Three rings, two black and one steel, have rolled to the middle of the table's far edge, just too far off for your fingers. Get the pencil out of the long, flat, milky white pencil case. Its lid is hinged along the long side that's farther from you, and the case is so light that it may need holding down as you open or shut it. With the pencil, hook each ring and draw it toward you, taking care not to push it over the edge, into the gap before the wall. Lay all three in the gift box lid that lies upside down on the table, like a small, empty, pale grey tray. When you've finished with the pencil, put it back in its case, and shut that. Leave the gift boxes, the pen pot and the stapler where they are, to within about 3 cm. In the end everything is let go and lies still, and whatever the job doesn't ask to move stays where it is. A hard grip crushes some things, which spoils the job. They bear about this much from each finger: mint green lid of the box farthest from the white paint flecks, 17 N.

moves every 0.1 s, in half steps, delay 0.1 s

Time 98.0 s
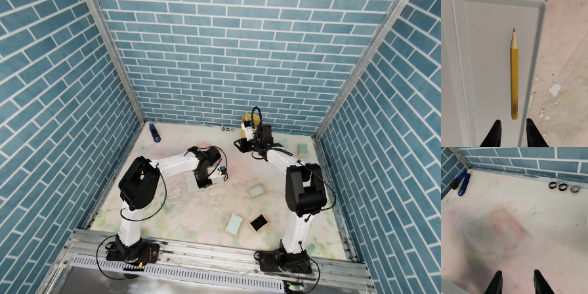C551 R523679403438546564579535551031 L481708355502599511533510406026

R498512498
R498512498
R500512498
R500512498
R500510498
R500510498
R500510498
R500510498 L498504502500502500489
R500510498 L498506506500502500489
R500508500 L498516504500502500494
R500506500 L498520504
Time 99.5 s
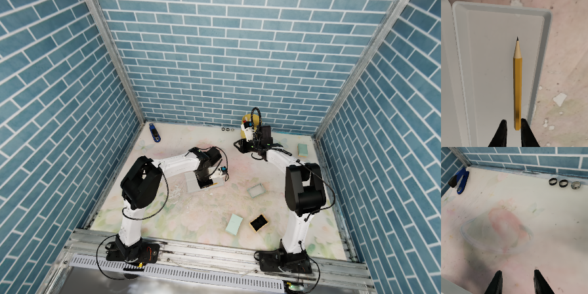C551 R523680403438548563579536550031 L482710356503599512533511406015

L489528493
L487522493
L489516493
L487512493
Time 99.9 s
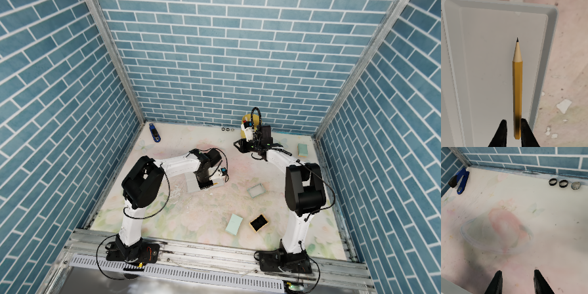C551 R523680403438548563579536550031 L482712356503599512533511406015

L487512491
L487512491
L487512491
L489510493
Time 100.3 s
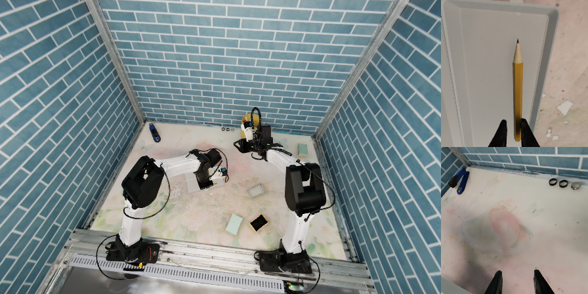C551 R523680403438548563579536550031 L482712357503599513533511406015

L492506497
L496504498
hold
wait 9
L498500498498500500486
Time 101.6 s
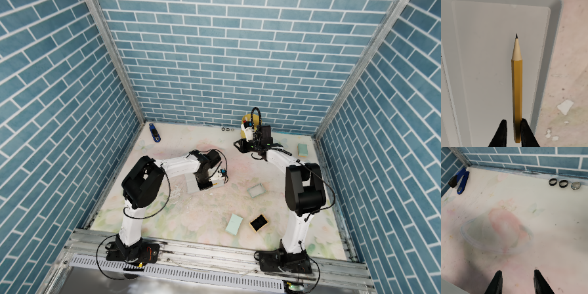C551 R523680403438548563579536550031 L481713356502599512532510406015

L498500498498500500486
L498500498500500500495
L496500500500500502495
L496500500500500502495
L498470500503504488495
L500440500504508472495
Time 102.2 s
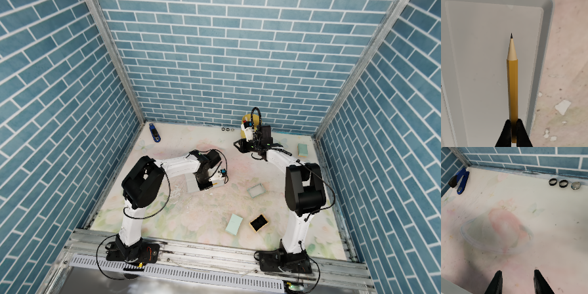C551 R523680403438548563579536550031 L481713355503599511532510406006

L502414506505510459495
L518388519510512447495
L537376539515514441495
L546380546517516436495
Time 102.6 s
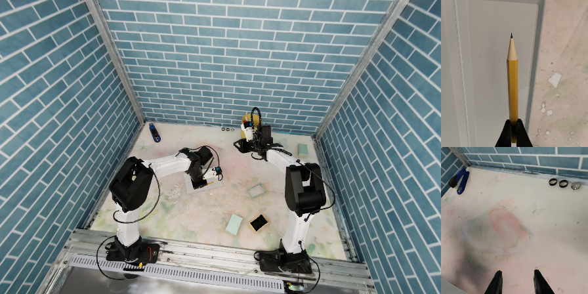C551 R523680403438548563579536550031 L477709354513599509531505405006

L551392558515518437495
L554398570515518437495
L561400581517518436495
L568404591521520434495
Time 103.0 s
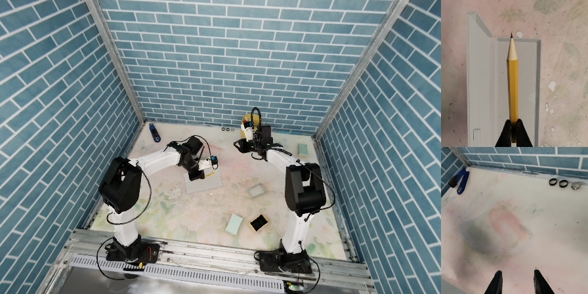C551 R523680403438548563579536550031 L479700361536593510528500404006

L568428593519520434495
L564448593515520437495
R479502490 L562458593517520436495
R460506479 L562458595521520434495
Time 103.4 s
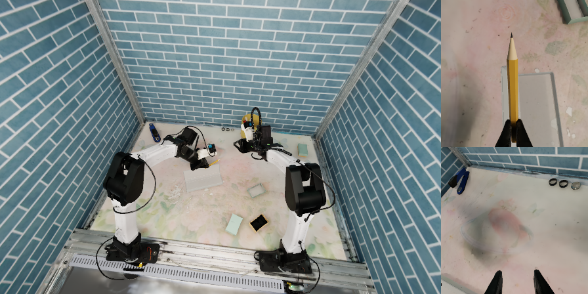C551 R523680403438548563579536550031 L484696375562578511522496403006

R445508470 L559462587523520436495
R451510468 L555462580523520440495
R466502473 L548460568522518446495
R489490487504506500500 L538448549521514458495
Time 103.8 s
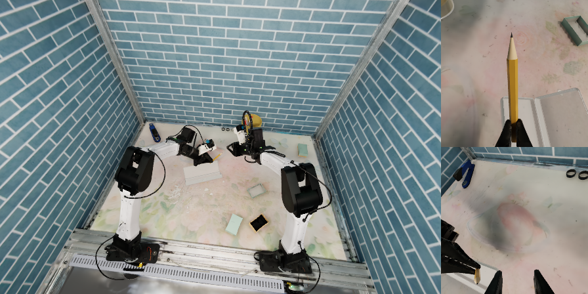C551 R513683399437549560577536552031 L489701387578562509517494402006

R493482491506506502500 L533446541519512464495
R493480489506506502500 L531448540519510466495
R489482485506504502500 L529456540518510468495
R489482485506502502500 L521466538514508471495
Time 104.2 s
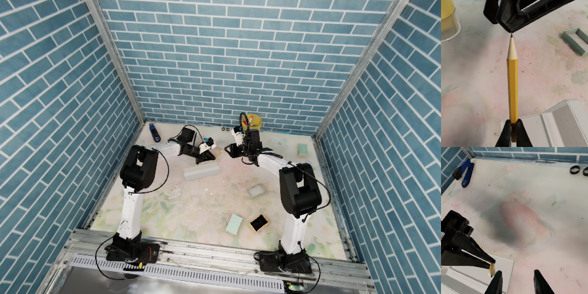C551 R511684398438550561578536551031 L492702391586551509512497401006

R491484487506502502500 L519464535512506475495
R495484488506504502500 L519458535512506475495
R495484486506504500500 L519456533514506475495
R493482487506502500500 L519458533514508475495
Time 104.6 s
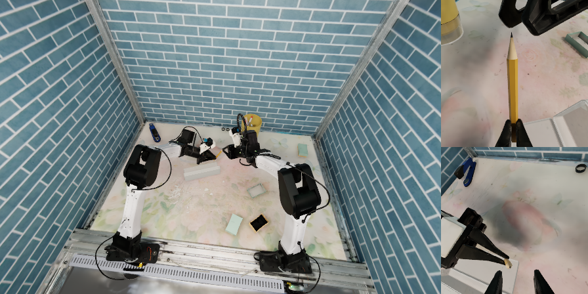C551 R508685397438549561578536551031 L493705394589545508511496401006

R497480488506502502500 L516460527512506479495
R501480492506502502500 L514458523511506483495
R505482494504504502500 L514454519511504485495
R505482494 L511452517511504487495
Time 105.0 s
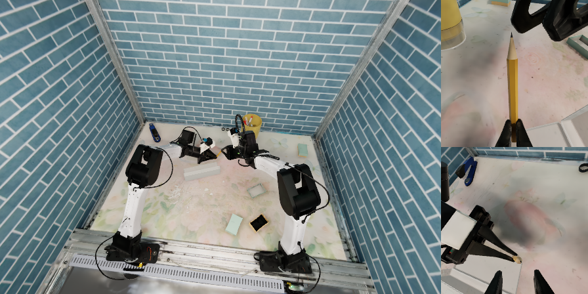C551 R507685396438549561578536551031 L494706395591541508510497401006

R505482494 L511454517509504487495
R505482492 L511456515509504489495
R504482494 L509462513509504489495
R502488498 L505476508505502494495
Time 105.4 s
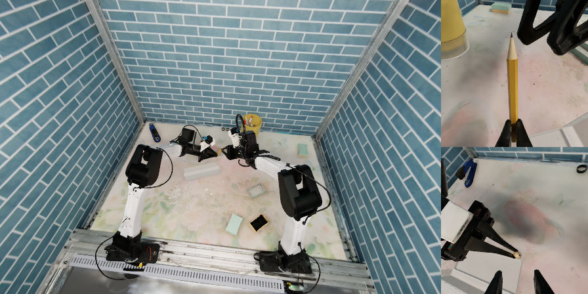C551 R507683396438549562579535550031 L495702397592538508509500400006

L500490502
R500504500 L500496502
R500506498
R500506498
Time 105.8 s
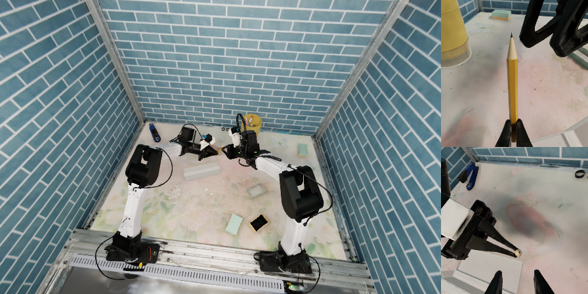C551 R507682396439547563579535551031 L495700398593536508508500400006

R500506498
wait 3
R487514517
R473526532
R467534539
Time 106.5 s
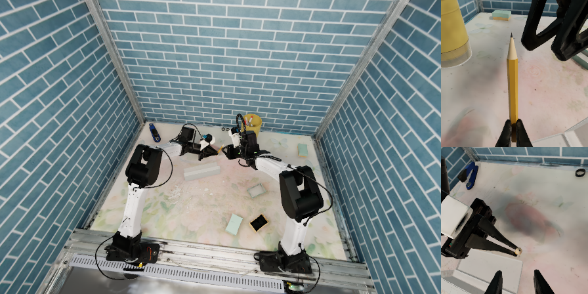C551 R507682395439548563579535550031 L496700398593535508508501400007

R467536543
R480524530
R490508523
R495500518502502500492
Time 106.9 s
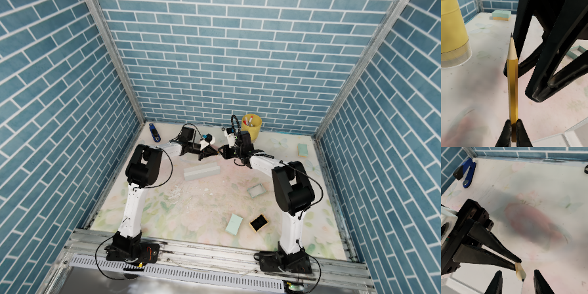C551 R503687399438549562579535551031 L496700398593535508508501400006

R497502516502500500492
R497502514502500500495
R497506510
R498510504
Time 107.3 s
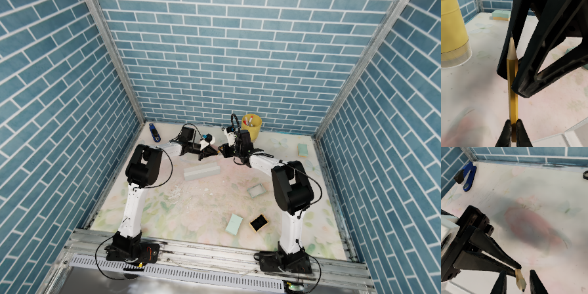C551 R502686400439547563579535551023 L496700398593535508508501400006

R500508502
hold
hold
R500498502500500500478
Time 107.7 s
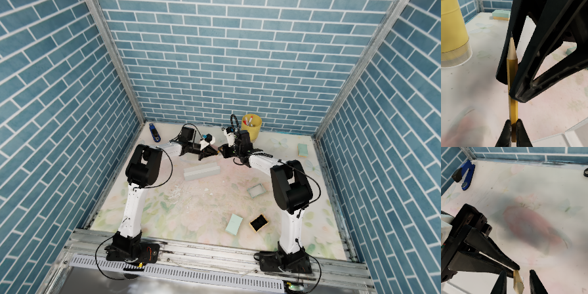C551 R502687401439548563579535551022 L495700398593536508509501400006

R500498502500500500478
R500498502500500500493
R500500500500500500495
R500500500500500500495
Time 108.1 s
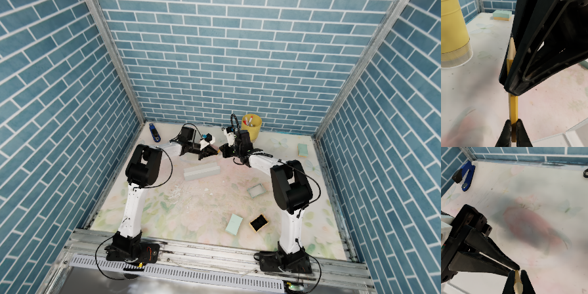C551 R502687401439548563579535550006 L495700398593535509509501400007

R502500500500500500495
R502500500 L498502498498500500521
R500502500 L498500498498500500521
L500500498500500500516
R502500500
hold
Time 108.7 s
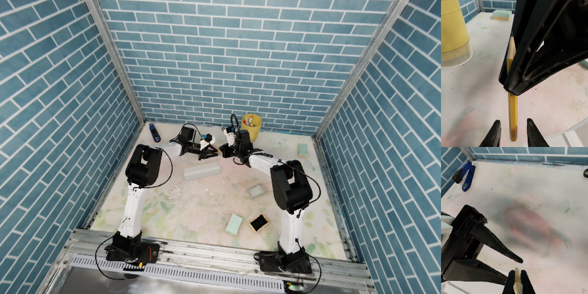C551 R502687401439548563579535550006 L495700398593536508509501400026

hold
L472490498
L444480497
L443478495
R510506529507510491495 L445468494492492505500
R519510559515520485495 L459460489485484509500
R516510555515518485495 L477464486487486509500
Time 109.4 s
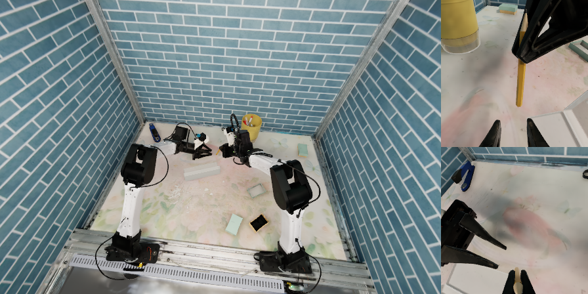C551 R502687403440548564580533550006 L486700399592539512514497401026

R521510564519522482495 L477470486481480514500
R524508570520526480495 L471480490475474518500
R519502561519522484495 L475490490477478516500
R521504564520524480495 L471492488475474516500
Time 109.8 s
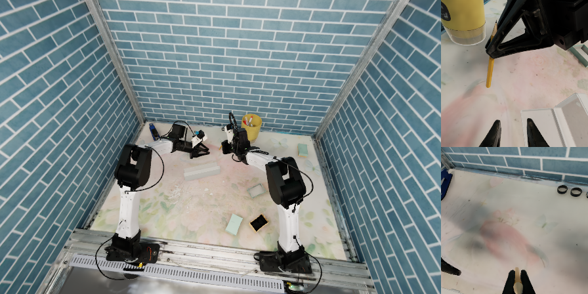C551 R505690413452547574587522543006 L483696398587546516523491403026

R522506570522526478495 L469496484471470518500
R515502559519522482495 L473498484477476516500
R519506563520524480495 L471494484477472518500
R524506568522528478495 L468498482476470520500
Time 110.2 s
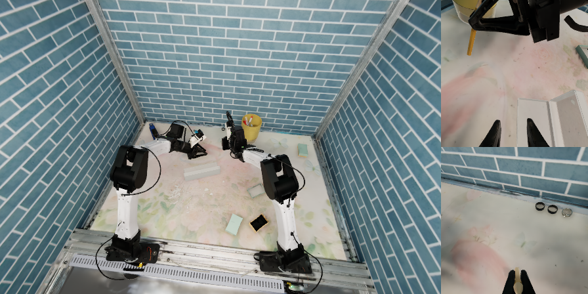C551 R508692422464544583593510535006 L480696396581555520535482408026

R517500559519522484495 L473498484479474516500
R521504562521524482495 L471498484477472516500
R523506566520528478495 L466502481473470518500
R519500557519522482495 L472500482477476516500
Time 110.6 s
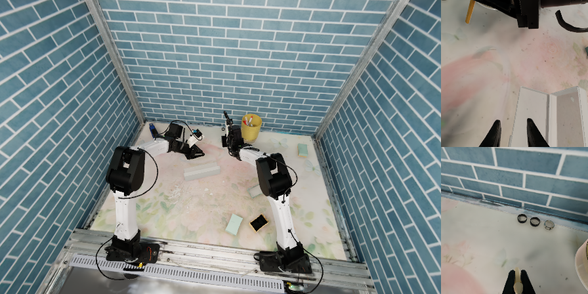C551 R511693432478539590597498525006 L476697394573564524549476416026

R521506559518526480495 L472500478475472518500
R525508562520528478495 L468500477474470520500
R518502555519524482495 L476498480479476516500
R520508555518526480495 L474498476477474518500
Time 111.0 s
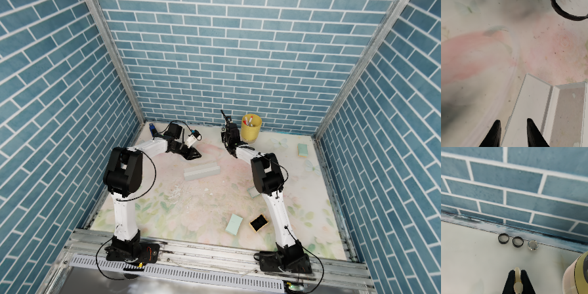C551 R514694443492530595598487513006 L472698392563573525562471427026

R525510560518528478495 L472498476476470520500
R518504551517522483495 L478494478481476516500
R514510523507516487495 L474492480479472518500
R510514499499508492495 L470490480478470520500
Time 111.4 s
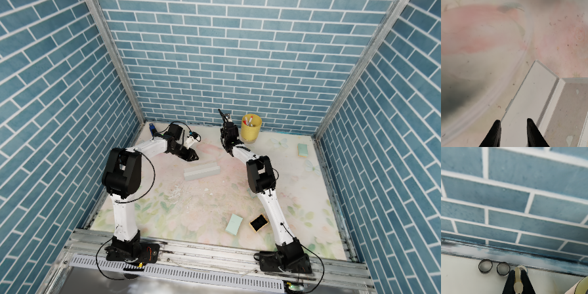C551 R516695452504520598598478501006 L468699388554581523573469439026

R504502498500506496495 L466492477472464522500
L464488477472462524500
L462490475470462525500
R496502498 L460494473468460527500
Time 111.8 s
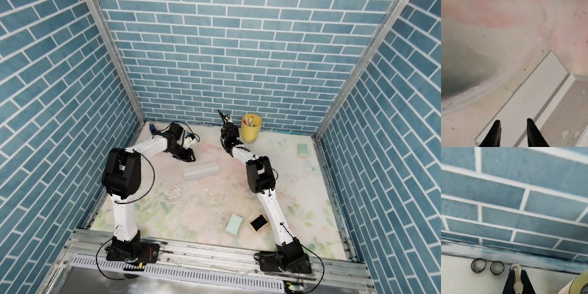C551 R517696453507520598597476498006 L464700386541589519585470456026

R496506496 L460498471466460527500
R496508498 L459506467464460527500
R500510498 L459516463460460529500
R502510498 L457528459458460529500
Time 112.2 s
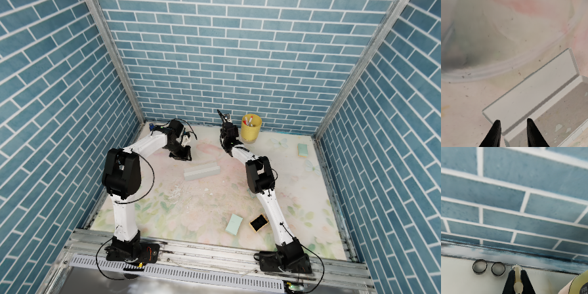C551 R517695452508519598597475497006 L460696384530594515593474474026

R502508500 L456534457456460532500
R502508500 L456532455456460532500
R502508500 L467524465466470525500
R502506500 L473526468468472523500
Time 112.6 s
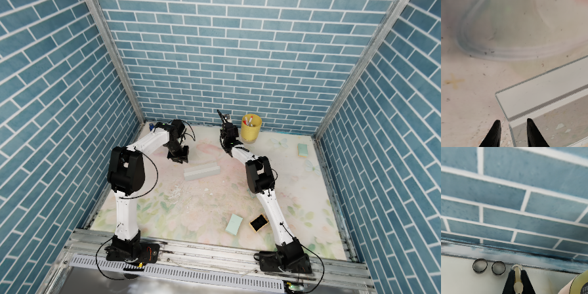C551 R517696452508520598597475497006 L455698382516599502599484498026

L477528470468472523500
L482528475470474521500
L484530475472478520500
L488530473474480520500
